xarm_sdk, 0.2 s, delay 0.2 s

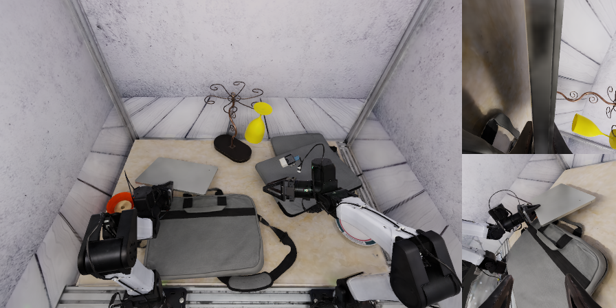R 303 -71 219, 23 93 -28, 64 -37 -67, 52. L 388 307 98, 92 -21 -34, 33 -5 94, 13. Camera -128 63 876, 66 0 -75, 0 -100 1
right.set_servo_cartesian([303.3, -71.3, 218.8, -112.9, -43.0, 2.2])
right.set_gripper_position(486)
left.set_servo_cartesian([388.4, 306.6, 98.4, 109.8, 1.2, 77.6])
left.set_gripper_position(125)

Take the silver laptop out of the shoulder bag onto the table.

right.set_servo_cartesian([301.2, -38.1, 166.0, -127.7, -41.8, 17.7])
right.set_gripper_position(530)
left.set_servo_cartesian([444.1, 328.7, 122.7, 106.7, 0.9, 81.5])
left.set_gripper_position(0)
